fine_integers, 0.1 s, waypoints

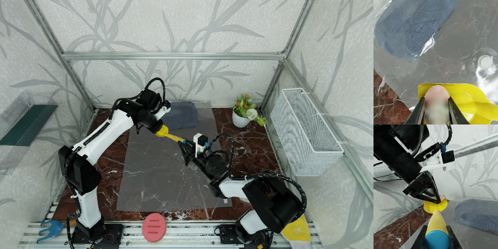R 309 -48 243, 70 69 17, 71 -66 -24, 24. L 411 73 227, 42 -17 -89, -64 -75 -16, 28. Camera -121 -71 885, 63 1 -77, 0 -100 0
30870,-4775,24252,-15910,-4312,-17026,2443,41106,7291,22670,28391,-11047,7343,2798

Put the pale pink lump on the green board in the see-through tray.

30867,-4793,24424,-15852,-4222,-17039,26,41307,7695,22871,28614,-10780,7503,2262
